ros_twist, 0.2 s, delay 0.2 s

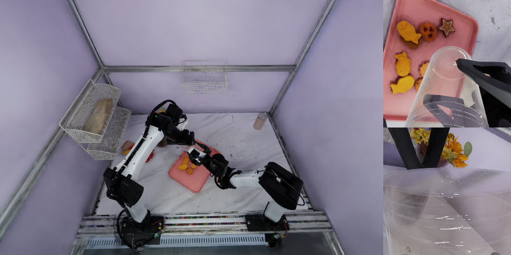R 324 57 189, 75 66 -1, 57 -64 52, 63. L 317 89 246, 18 -43 -88, -30 -88 37, 86. Camera -118 67 899, 63 -1 -78, -2 -100 0

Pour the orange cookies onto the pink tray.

right_twist: {linear: {x: 0.018, y: -0.032, z: 0.001}, angular: {x: 0.05, y: 0.06, z: -0.04}}
right_gripper: {position: 0.051}
left_twist: {linear: {x: -0.019, y: 0.041, z: 0.095}, angular: {x: -0.02, y: -0.01, z: 0.00}}
left_gripper: {position: 0.087}
